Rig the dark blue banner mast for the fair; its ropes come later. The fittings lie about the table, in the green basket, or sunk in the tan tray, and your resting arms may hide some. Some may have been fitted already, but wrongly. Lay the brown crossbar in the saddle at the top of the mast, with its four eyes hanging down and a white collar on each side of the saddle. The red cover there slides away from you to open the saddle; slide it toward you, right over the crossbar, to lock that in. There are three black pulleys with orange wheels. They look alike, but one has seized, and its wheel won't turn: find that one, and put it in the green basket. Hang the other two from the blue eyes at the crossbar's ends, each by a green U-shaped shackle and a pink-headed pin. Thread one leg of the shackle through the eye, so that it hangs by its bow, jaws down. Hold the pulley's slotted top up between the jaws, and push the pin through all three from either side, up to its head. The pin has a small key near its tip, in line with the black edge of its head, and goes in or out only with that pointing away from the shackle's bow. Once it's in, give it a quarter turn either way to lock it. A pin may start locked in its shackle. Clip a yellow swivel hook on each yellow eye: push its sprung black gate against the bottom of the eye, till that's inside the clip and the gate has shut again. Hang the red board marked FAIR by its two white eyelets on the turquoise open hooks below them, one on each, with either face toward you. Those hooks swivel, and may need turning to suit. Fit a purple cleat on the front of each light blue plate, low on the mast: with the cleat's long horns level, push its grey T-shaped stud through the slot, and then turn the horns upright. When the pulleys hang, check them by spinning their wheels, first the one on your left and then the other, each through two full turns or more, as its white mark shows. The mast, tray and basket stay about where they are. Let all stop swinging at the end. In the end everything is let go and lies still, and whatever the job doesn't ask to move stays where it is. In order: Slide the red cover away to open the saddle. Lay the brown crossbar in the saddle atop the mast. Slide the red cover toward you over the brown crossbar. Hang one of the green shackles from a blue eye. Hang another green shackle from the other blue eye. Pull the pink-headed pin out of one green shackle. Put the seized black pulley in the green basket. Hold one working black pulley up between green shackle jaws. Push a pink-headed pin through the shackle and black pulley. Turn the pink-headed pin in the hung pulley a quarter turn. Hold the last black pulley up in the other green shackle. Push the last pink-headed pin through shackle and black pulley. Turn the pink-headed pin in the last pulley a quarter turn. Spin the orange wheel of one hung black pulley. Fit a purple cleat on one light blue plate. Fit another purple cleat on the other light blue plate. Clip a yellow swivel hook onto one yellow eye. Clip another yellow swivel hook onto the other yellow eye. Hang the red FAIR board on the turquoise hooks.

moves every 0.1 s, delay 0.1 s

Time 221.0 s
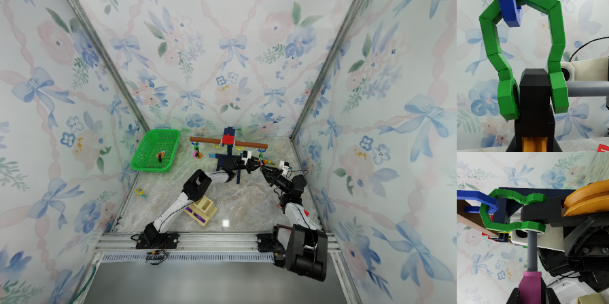C551 R541665359430498571501600503019 L548675375593464491492503400021

R501500510
R501499510 L502501497
R501498510 L502501496
R501498510 L502501495
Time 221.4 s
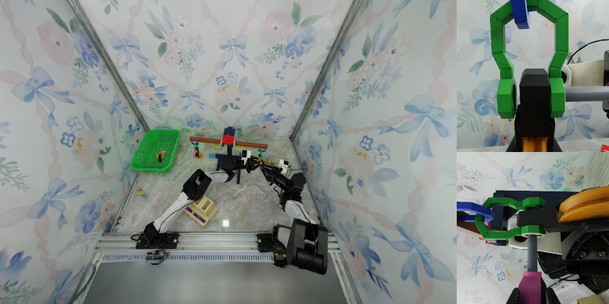C551 R542665361429499571500600502019 L548675375593463492493503400021

R501498511 L502501496
R501499511 L502501496
R501499511 L502501498499500500490
R501499511 L502500500499499500490
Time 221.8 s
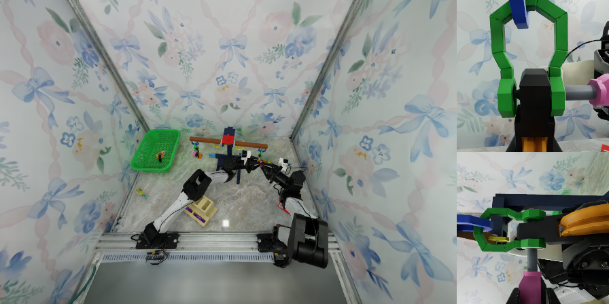C551 R542665364429498570500600503019 L548675375593463492493503400021

R501499511 L502500501498498500490
R501499512499501500490 L502500503497497500490
R501498512 L501500504497497500490
R501499512 L501500506496496500490
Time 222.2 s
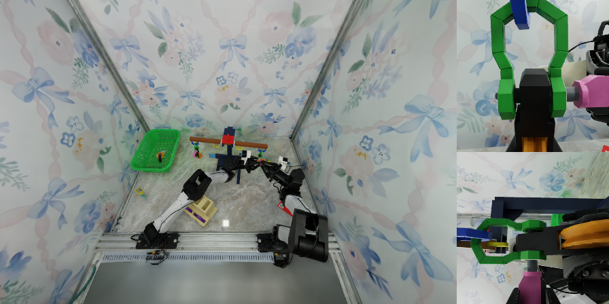C551 R542665367429499570500600502019 L548675375593463493494503400021

R501499511 L501500506496496500490
R501499511 L501500505497497500490
R501499511 L501501505497497501490
R501499509 L501500503497498501490
